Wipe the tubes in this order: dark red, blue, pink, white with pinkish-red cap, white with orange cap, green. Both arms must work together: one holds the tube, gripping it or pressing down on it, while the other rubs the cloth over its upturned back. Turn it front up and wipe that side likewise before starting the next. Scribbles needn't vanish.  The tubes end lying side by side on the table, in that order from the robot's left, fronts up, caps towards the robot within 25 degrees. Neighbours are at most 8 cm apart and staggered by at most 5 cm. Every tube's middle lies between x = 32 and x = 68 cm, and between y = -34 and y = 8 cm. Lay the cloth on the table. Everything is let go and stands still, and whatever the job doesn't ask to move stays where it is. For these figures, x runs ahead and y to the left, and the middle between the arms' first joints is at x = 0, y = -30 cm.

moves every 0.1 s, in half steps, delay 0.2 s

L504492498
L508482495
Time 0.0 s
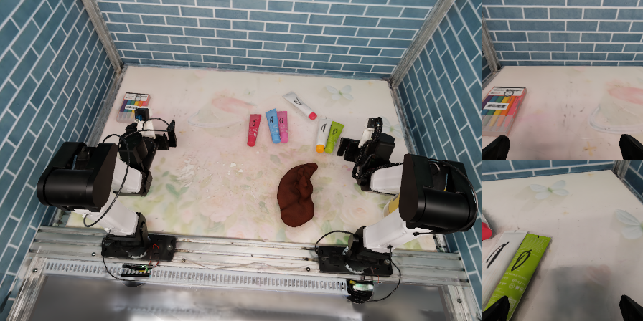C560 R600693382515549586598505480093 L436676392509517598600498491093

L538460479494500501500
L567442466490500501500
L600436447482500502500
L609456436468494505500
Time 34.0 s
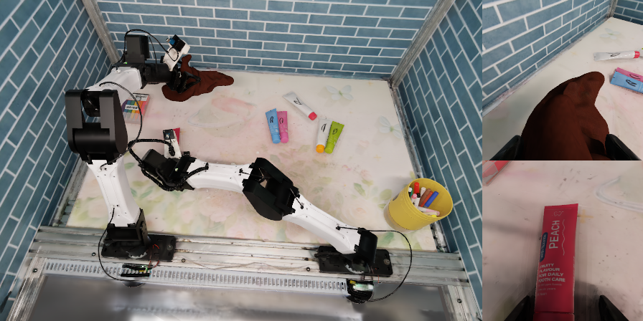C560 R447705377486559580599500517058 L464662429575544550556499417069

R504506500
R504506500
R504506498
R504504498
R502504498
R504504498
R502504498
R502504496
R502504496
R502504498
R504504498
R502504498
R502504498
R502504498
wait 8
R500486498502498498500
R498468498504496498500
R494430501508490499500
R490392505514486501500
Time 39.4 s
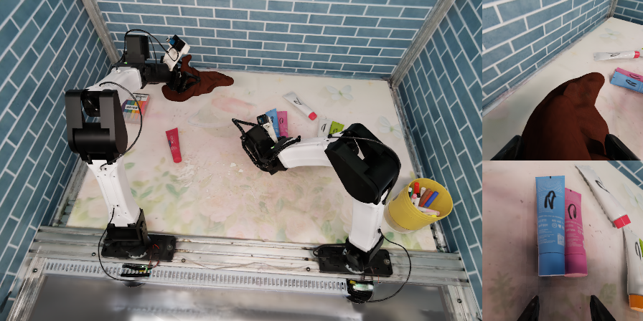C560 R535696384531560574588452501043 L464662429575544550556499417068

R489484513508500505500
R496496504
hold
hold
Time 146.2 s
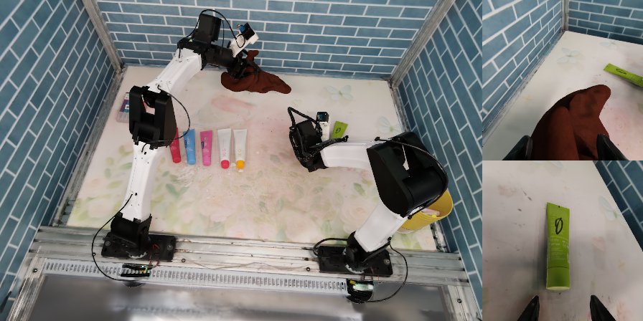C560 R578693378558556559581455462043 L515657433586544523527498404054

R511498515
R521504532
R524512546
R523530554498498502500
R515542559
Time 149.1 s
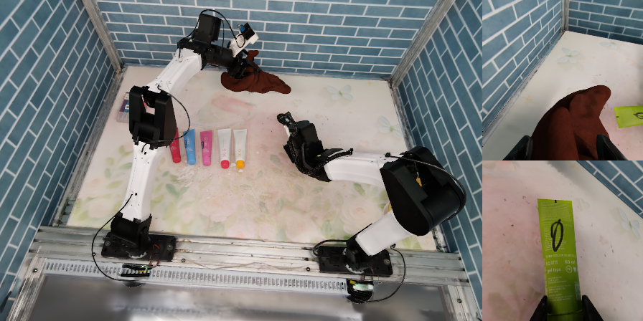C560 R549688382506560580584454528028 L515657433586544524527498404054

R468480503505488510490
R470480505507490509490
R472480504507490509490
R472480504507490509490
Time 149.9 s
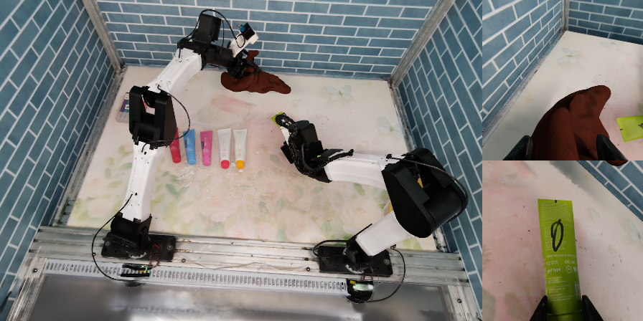C560 R545686382499559581583456533028 L515657433586544524527498404053

R498494504
R498494504
R498496504
R500496504
R498496504
R500496504
R500496504
R500496504
R500498502
hold
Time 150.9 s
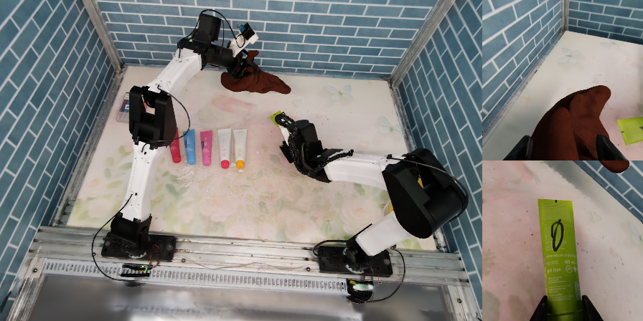C560 R545686383498559581584457533028 L515657433586544524527498404053

hold
hold
L515502483
L527504464
L560506423
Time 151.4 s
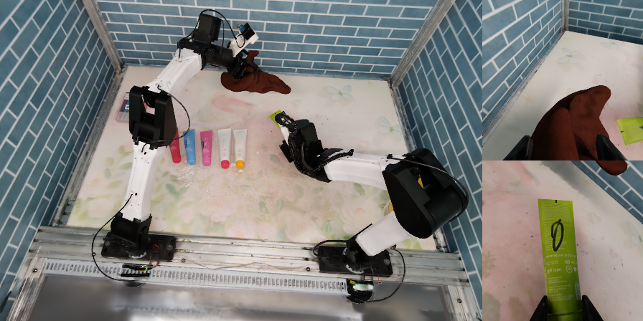C560 R545686383498558581584457533028 L515657433586545524527498404053

L589490392
L617486372510502495490
L624488373515500493490
L595514410515496491490
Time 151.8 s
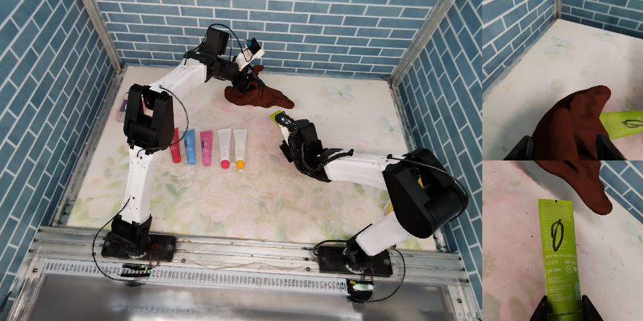C560 R545686383498558581584457533028 L524664417585549520526493404053

L563542444511492493490
L529544487509488493490
L507538509507488493490
R495492506 L498530522506492497490
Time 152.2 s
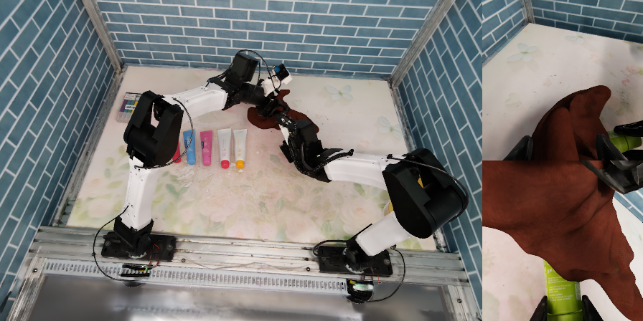C560 R545687382499560580583456534028 L538669401587546519523496403053

R495490506506498503490 L491530533504492502490
R495490506 L482534552502494504490
R496494504 L474542570500494504490
L474548566499496506490
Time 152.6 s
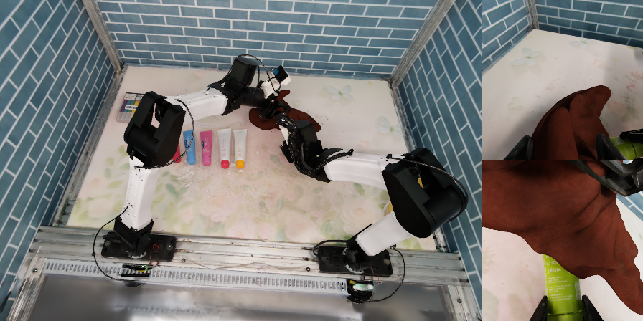C560 R545686383499558581584456533028 L538667404588542522525498403053

R502506496 L476548544495498508490
R503508494 L494542501495500508490
R504508496 L507534469495502508490
R505508494 L517530444495502508490
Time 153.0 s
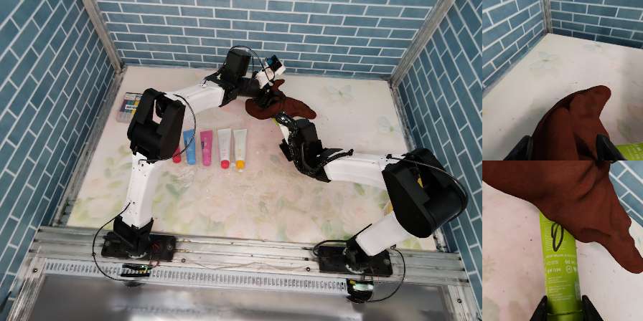C560 R544685384497557582584457532028 L535667413587541526529500404053

R506506496 L520524430495502506490
R504500500 L521522438495502506490
R502494504 L516524456494502504490
R500492504 L500532500494502503490
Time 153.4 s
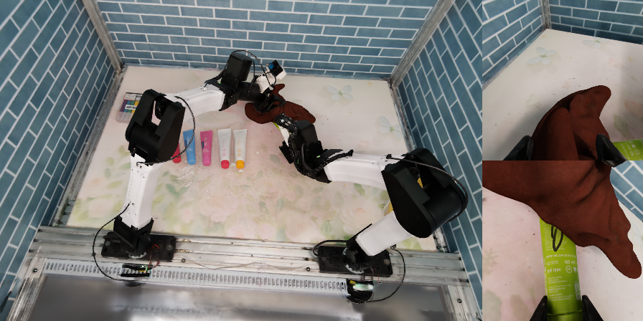C560 R545687382497559581583457535028 L536669407586543526528501404053

R500492504 L483538534494500503490
R500494504 L475536558494500503490
R502496502 L469538579494500503490
R502500500496502502490 L463520579492502505490
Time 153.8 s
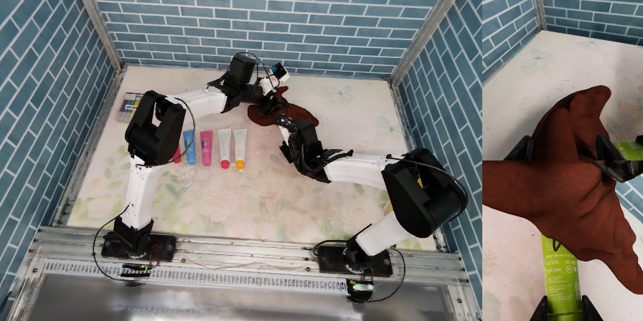C560 R545686383497558582584457533028 L537668409587542526528501404053

R500504498494500504490 L468496569493504507490
R500508496482500526490 L476472552492506505490
R496512494472500545490 L483462540492508505490
R493518493456502574490 L488488521488510505490
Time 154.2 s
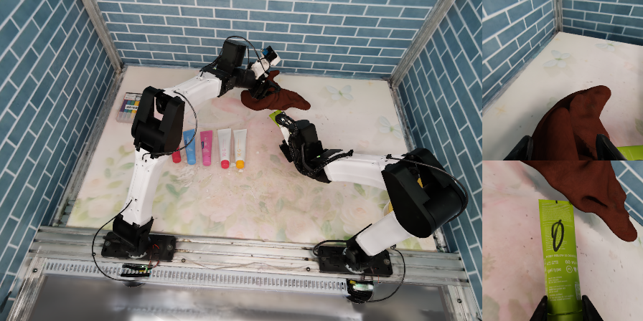C560 R544686383496558582585459533028 L531662425586541529531502405053

R485524487444500593490 L491520511485508507490
R476534480435500608490 L494552497481508510490
R468536473430500616490 L497564492483506510490
R457540468426500623490 L501558492487506507490
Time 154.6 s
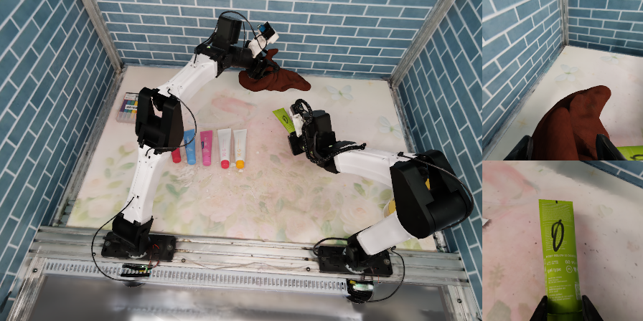C560 R548686386478565572595498531028 L529652430587541529530503405053

R453542464424500625490 L501546494490506503490
R453532464425502627490 L504540496492504503490
R453516470429506629490 L504540498492504503490
R457512472433510626490 L502538498492504503490
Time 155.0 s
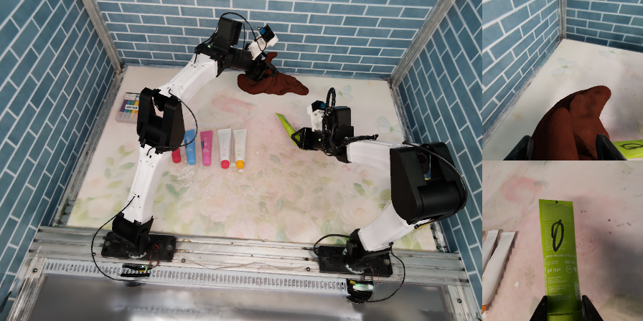C560 R547692385446563556581557514028 L529655429586543527529501404053

R461514469432512624490 L502530498494502503490
R467516469439510612490 L500514498
R474508474448510601490
R480498478464506573490 L500494500
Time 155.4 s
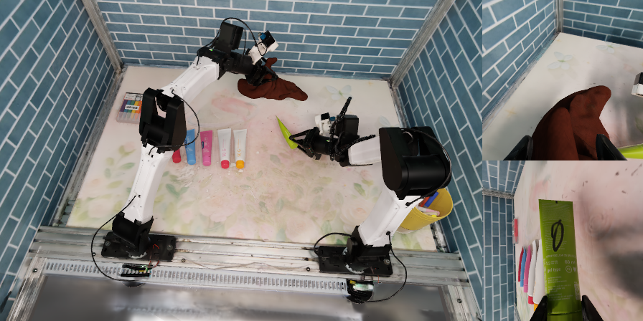C560 R544697384423539550537592485028 L529660428586545524528498404053

R484502475470500549490 L500494500
R488502475478494530518 L500494500
R490506475483492517518 L500494500
R492514475487492511515 L500494500
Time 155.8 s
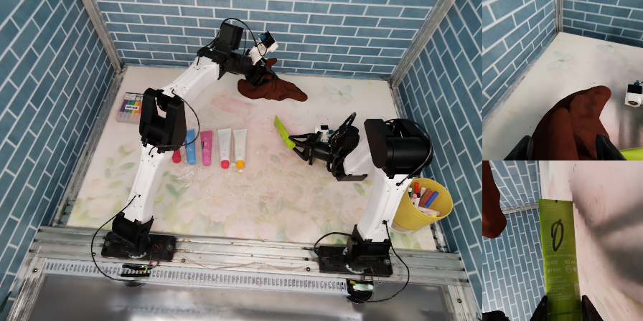C560 R542695385417521552508596474030 L529660428586545524528498404053

R494524472485492507500 L500492500
R494528472484492505500 L500490500
R496528474484494503500 L500490500
R496520482488496503500 L500488500
